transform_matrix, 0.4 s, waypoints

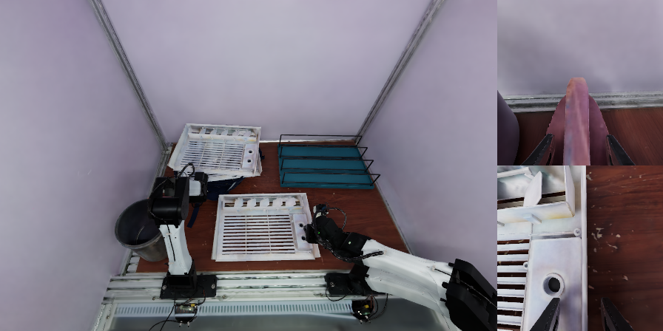R 201 -178 42, 62 15 -77, 0 -98 -19, 36. L 343 458 58, 6 96 -28, 100 -6 0, 43. Camera -116 77 861, 63 0 -78, -1 -100 -1
right matrix: 0.783 0.001 0.622 0.201 -0.120 -0.981 0.153 -0.178 0.610 -0.194 -0.768 0.042; gripper: 0.036
left matrix: 0.015 0.998 0.060 0.343 0.281 -0.062 0.958 0.458 0.960 0.003 -0.281 0.058; gripper: 0.043

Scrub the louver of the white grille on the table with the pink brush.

right matrix: 0.783 0.002 0.622 0.201 -0.120 -0.981 0.154 -0.178 0.610 -0.195 -0.768 0.042; gripper: 0.000
left matrix: 0.015 0.998 0.060 0.343 0.281 -0.062 0.958 0.458 0.960 0.003 -0.281 0.059; gripper: 0.000
